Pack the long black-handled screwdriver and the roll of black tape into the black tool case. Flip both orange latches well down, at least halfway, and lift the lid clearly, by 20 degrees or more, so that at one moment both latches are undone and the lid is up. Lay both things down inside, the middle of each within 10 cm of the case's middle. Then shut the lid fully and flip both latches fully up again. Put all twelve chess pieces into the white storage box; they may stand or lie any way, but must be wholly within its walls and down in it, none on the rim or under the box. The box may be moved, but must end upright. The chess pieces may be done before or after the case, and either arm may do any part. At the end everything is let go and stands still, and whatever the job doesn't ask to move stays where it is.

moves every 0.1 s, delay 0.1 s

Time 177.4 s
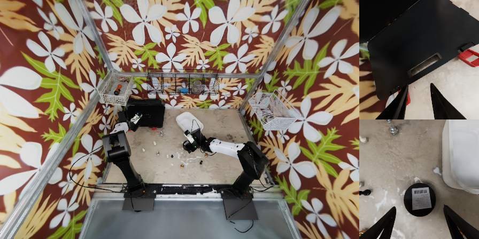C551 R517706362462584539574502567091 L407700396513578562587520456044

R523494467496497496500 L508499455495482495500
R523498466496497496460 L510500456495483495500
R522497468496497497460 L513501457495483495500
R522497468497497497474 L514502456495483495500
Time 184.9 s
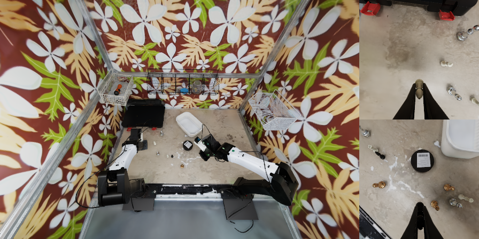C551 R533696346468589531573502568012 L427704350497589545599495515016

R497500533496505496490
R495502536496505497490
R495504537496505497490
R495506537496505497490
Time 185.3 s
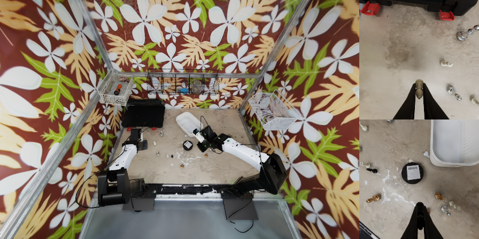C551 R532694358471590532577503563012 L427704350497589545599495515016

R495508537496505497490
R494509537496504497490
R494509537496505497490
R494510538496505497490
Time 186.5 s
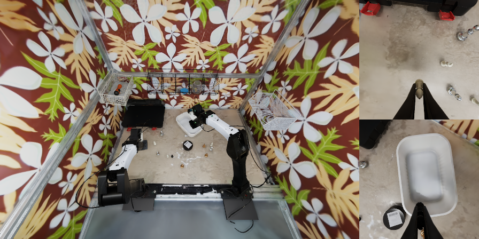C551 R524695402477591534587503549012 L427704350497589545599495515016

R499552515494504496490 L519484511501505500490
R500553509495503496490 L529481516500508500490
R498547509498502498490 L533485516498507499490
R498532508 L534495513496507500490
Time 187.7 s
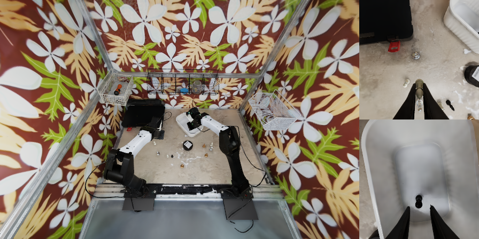C551 R523710405481593531588503547040 L460695371512588547599494486016

R507453487501499500506 L536504522500506500490
R511454478503499501500 L536504523500506500490
R514456470504498502500 L537505522500506501490
R516465464504498502500 L536505521500507501490
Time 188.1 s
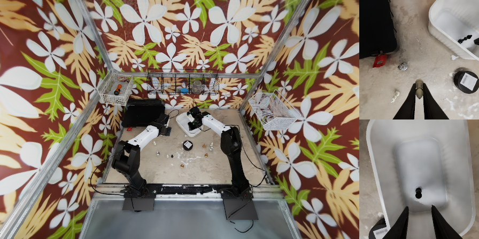C551 R527704399482594528588502547045 L473695379516587547597494477016

R514476465505498503500 L536506521499507501490
R513484467505498503500 L536507520499507501490
R513486467506498503500 L536508519498508501490
R512484469507498504500 L536510516497509502490
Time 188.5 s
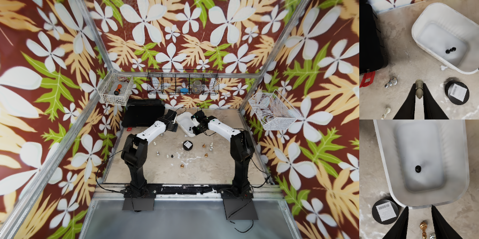C551 R534704386483595527588502547045 L486693388521585548595493470016

R511482470507497504500 L536511515497510503490
R510483470507497504500 L536512514496510503490
R509485469507497504500 L537514513496511503490
R510488466506497504500 L537515513496511503490
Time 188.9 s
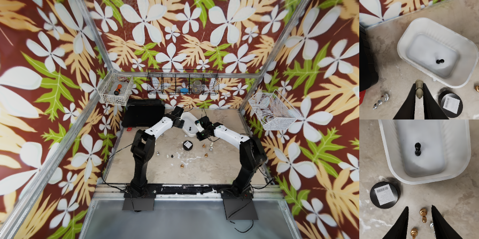C551 R540704375482594529588502547045 L498693397525584548592494462016

R509489466506496504500 L536516512495511503490
R509489466506496503500 L536518512495511503490
R509489466506496503500 L536519512495510503490
R509491465506496503500 L533528510495510504490
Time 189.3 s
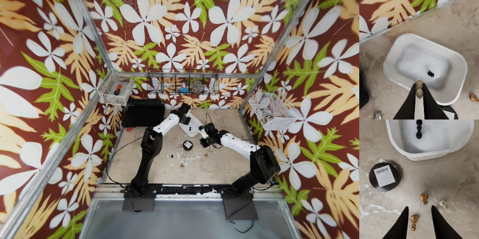C551 R546704362480593531588503548045 L511692405530583547588495453016

R510492465505496503500 L530536508494510504490
R511493466505497503500 L521549504493508505490
R511494466504497503500 L514557502493505505490
R509495469504497502500 L507557499493503504490
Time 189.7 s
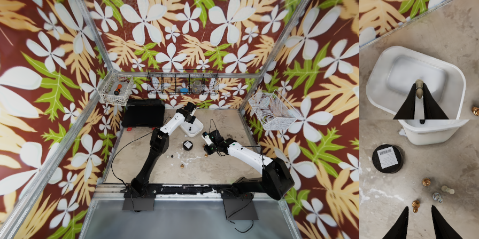C551 R551704350478592533587503550045 L520701411532584545585495448016

R508495471503497502500 L505551499495502503490
R507497475502497501500 L505534500498502501490
R508498478 L504522499
R505498485 L503519497498502501526
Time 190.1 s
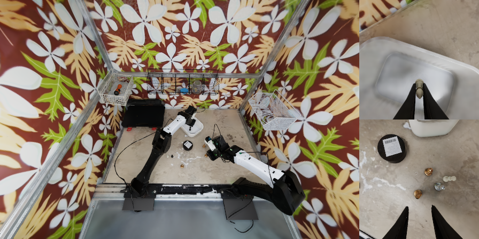C551 R553703343476590535586503551045 L521709412531585543585495447016

R502498490 L502518496497502501526
R500498494 L501518495497502502521
R500498494 L501518495497502502500
R500497495 L501518495497502502500
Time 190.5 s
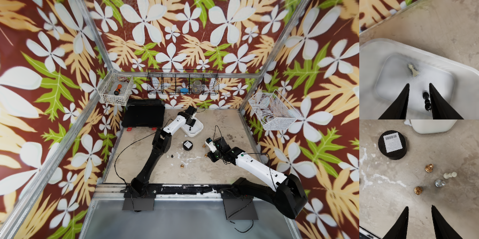C551 R554703342476591535586502552045 L521710412532585543584495447040

R500497495 L500516495497501502500
R500497496 L500511496
R500498497 L500505498
hold
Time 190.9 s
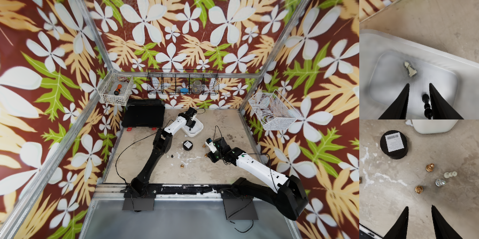C551 R554703341476590535585502552045 L522714411531586540584495446040

L497484497501501499500
L496471495502502498500
L494456492504502497500
L495432494507502494500
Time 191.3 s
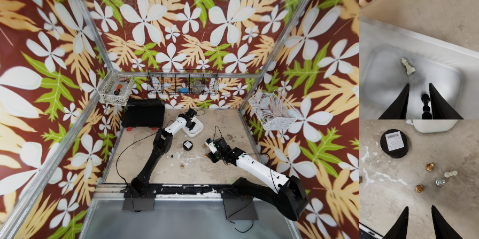C551 R554703341476591535585502552045 L520718408529588536583495445040

L496424498510502493500
L494434488511502492540
L489455474510502493540
L490471477507502494533
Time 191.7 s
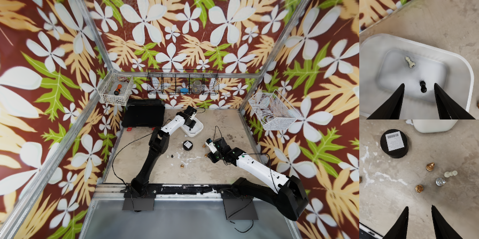C551 R554703340476591535585502552045 L517705402533586539582494443079

L496471481510502492514
L500469481513503490507
L497471475512503491500
L497467474513503490500
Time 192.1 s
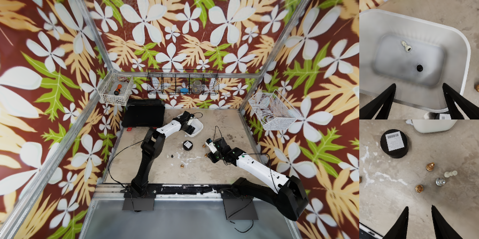C551 R554703340476591535585502552045 L513706391537584541580494440092

L497469475513503489500
L494473472513503489500
L494476469512503490500
L495477468511503491500
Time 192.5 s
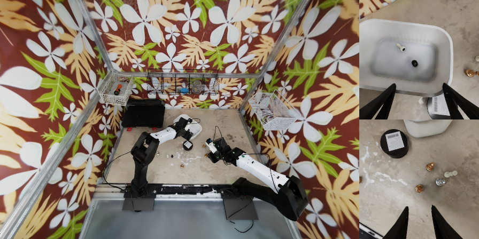C551 R554703340476591535585502552045 L509705379543578546578494437092

L495479468511503491500
L494480469511502491500
L494479471512502490500
L495478472513502489500
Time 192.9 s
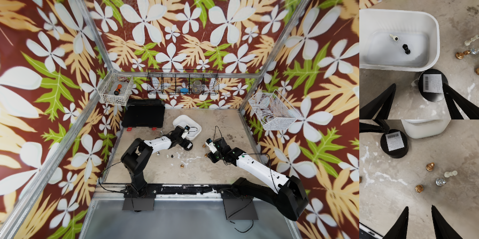C551 R554703340476591535585502552045 L505707365547575546574494433092

L496480475513501489500
L499479487511500490500
L500480491510499491500
L500481494510499491500
